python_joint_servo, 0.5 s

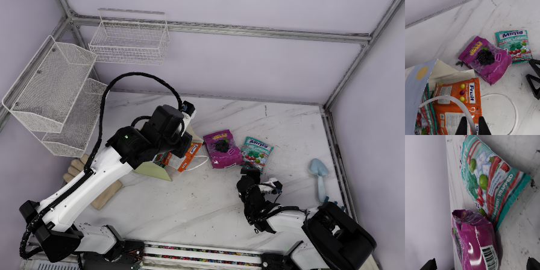R joints 43 85 20 33 38 108, 306 -151 75, 90 1 -43, -43 -6 -90, 81. L joints -39 80 88 -55 -6 -7, 302 81 304, 59 -34 -73, -50 -87 1, 8. Camera -100 6 942, 55 3 -84, 8 -100 2
right.servo_j([0.747, 1.487, 0.343, 0.584, 0.670, 1.886])
right.gripper.move(0.081)
left.servo_j([-0.685, 1.399, 1.543, -0.957, -0.113, -0.124])
left.gripper.move(0.008)

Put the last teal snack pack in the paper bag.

right.servo_j([0.738, 1.554, 0.313, 0.726, 0.729, 1.912])
right.gripper.move(0.082)
left.gripper.move(0.003)
